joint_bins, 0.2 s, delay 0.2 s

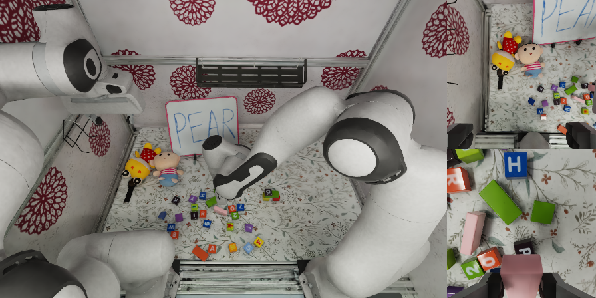R joints 24 18 24 -135 -21 140 28, 319 40 94, -4 -20 -98, 99 -14 -1, 28. L joints 4 -40 5 -136 3 96 52, 331 374 466, 0 0 -100, 1 -100 0, 78. Camera -125 62 888, 64 -1 -77, 0 -100 0

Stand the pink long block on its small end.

104 127 140 120 148 147 76 60 128 128 128 128 128 128 128 255
